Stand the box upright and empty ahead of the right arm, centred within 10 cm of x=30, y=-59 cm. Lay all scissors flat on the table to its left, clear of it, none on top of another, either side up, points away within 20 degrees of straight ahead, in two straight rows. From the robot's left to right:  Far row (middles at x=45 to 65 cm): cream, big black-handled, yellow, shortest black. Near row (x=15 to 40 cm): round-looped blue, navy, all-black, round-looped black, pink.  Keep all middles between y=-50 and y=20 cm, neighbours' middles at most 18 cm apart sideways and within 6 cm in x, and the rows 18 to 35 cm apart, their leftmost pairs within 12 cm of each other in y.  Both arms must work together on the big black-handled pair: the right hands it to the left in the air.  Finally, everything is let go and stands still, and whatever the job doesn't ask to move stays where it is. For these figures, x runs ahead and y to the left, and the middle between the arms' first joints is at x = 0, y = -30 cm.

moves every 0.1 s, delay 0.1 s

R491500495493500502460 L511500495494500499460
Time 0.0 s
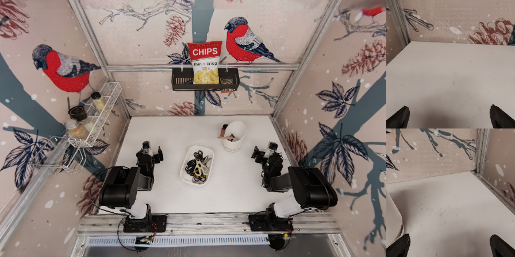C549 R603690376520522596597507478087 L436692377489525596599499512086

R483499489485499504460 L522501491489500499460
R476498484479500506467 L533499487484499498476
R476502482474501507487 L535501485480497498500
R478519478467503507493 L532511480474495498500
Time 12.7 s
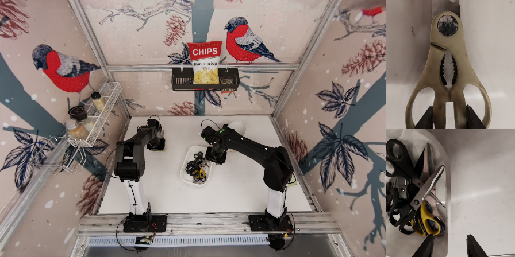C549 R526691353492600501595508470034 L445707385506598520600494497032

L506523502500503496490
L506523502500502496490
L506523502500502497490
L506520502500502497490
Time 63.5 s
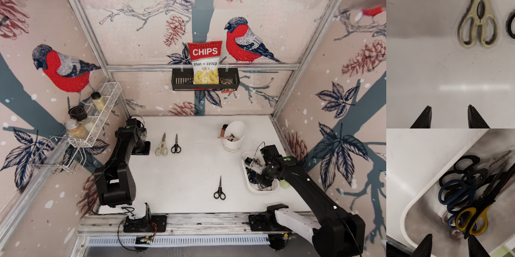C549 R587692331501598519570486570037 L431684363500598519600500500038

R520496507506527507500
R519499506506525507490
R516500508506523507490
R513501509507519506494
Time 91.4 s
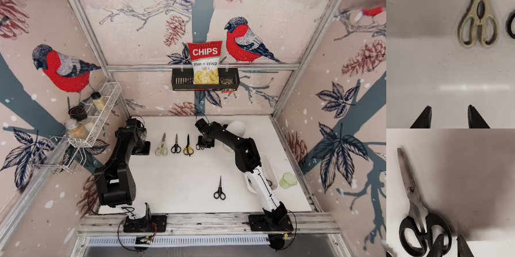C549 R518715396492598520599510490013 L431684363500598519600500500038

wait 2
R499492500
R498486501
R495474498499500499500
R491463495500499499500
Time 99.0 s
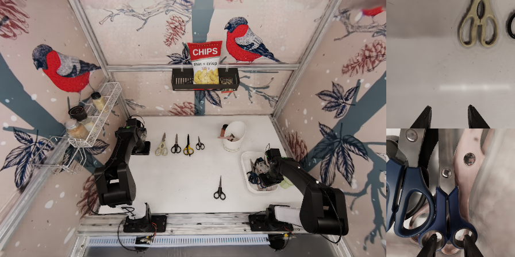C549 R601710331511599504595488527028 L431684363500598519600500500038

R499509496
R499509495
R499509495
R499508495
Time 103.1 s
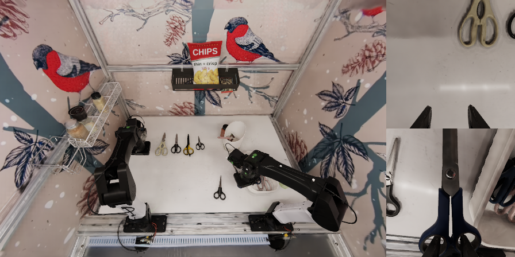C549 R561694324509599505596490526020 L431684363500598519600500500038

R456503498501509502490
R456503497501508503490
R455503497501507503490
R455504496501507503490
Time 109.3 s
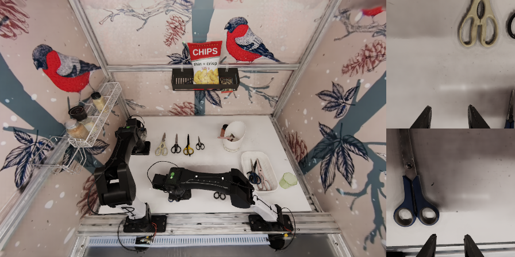C549 R487703314507599509600492503028 L431684363500598519600500500038

R532482516502502508500
R531482514502501508500
R531481514502501508500
R530480515503501509500
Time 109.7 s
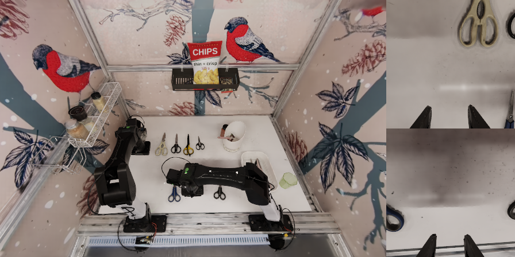C549 R501701317508599509600492500028 L431684363500598519600500500038

R532482514503501508500
R533483514502501508500
R534484514502500507500
R534485514502500507500
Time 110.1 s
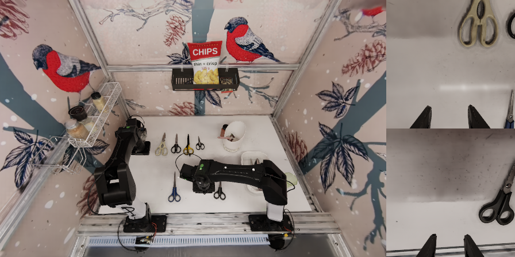C549 R514699320505599509600495498028 L431684363500598519600500500038

R535486513502500506500
R535486512502500506500
R535487512502500506500
R536488511502500506500
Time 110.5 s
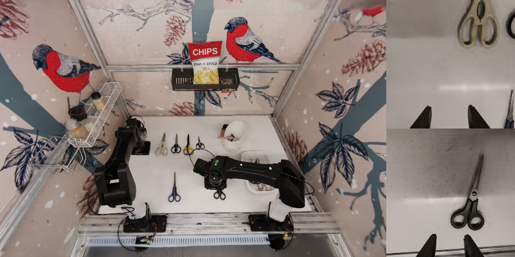C549 R527698323504599510600496496028 L431684363500598519600500500038

R536488511502499506500
R536489510502499506500
R536489510502499506500
R536490509502499505500
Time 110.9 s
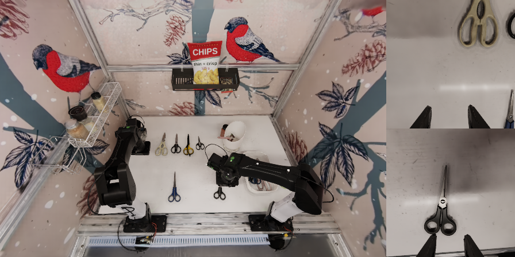C549 R541697327503599511600498493028 L431684363500598519600500500038

R535490509501498505500
R535491508501498505500
R537492507500497505500
R538492506500497505500
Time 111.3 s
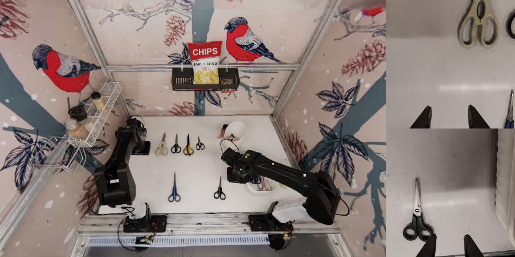C549 R554695331502599512599500490028 L431684363500598519600500500038

R537492505500497504500
R537493504500496504500
R537494503500496504500
R537494503500496504500
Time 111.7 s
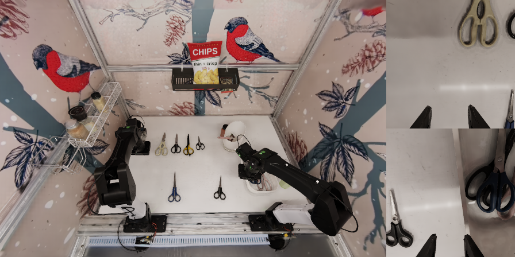C549 R568694334501599512599501486028 L431684363500598519600500500038

R533493503501495504500
R521494501501494504500
R516496501501494504500
R514497501501494504500
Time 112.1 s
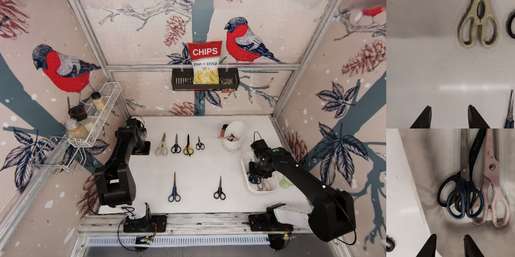C549 R580694336501599512599501485028 L431684363500598519600500500038

R513497501501495504500
R512497501502497504500
R507497501502496504500
R504499500502497504500
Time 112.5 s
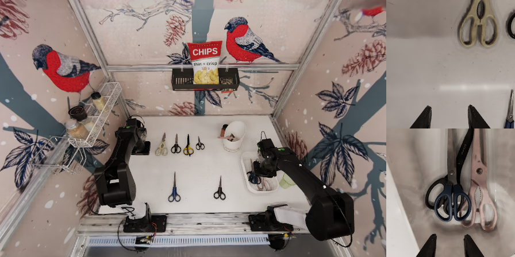C549 R586694337500599511599501487028 L431684363500598519600500500038

R501501501503497504500
R500503502503498504500
R500503503503498504500
R499501505504499504500
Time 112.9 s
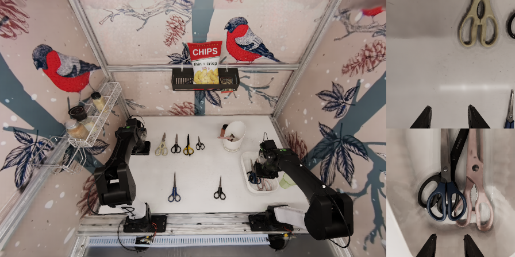C549 R588696335500600509599501488028 L431684363500598519600500500038

R498500505504499504500
R497499505504499504500
R496497505504499504500
R496497504504499504500
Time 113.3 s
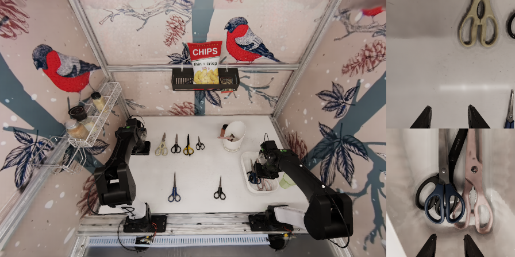C549 R589697336500600509599501489028 L431684363500598519600500500038

R496497504503500504500
R496497503503500504500
R497496503503500503500
R497496502503499502500
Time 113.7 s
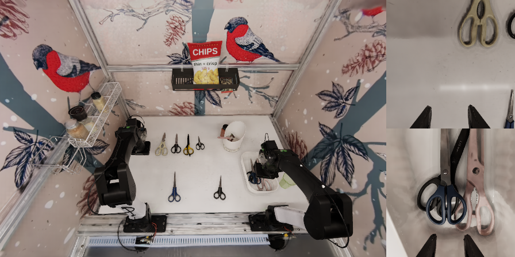C549 R588697336498599510599503489028 L431684363500598519600500500038

R498497502
hold
hold
hold
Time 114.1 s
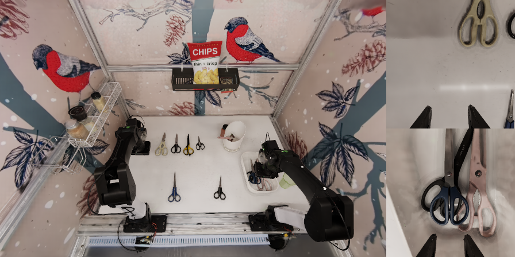C549 R588696337496599513599505489028 L431684363500598519600500500038

hold
R499509503501500500500
R498518507503501500500
R497528507
R497532508
R497529507501501500500
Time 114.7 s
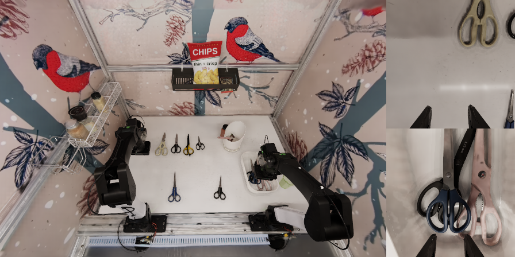C549 R588702336496599513599505490028 L431684363500598519600500500038

R497524507
R497518507
R498515505501502500500
R498512503
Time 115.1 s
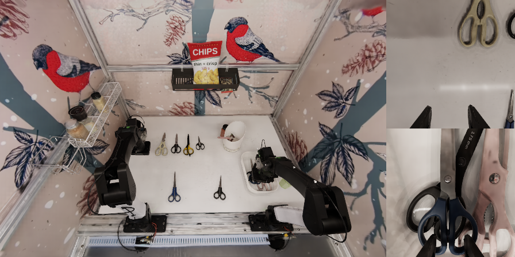C549 R587710337496599513599505490028 L431684363500598519600500500038

R498510502
R499506501
R499504500
R499504500
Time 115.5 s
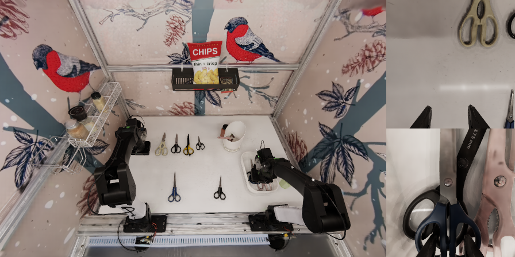C549 R587712337496599513599505490028 L431684363500598519600500500038

R499504500
R499504500
R499504500
R499504500499501500472
R499504500499501500472
R500503498498501500485
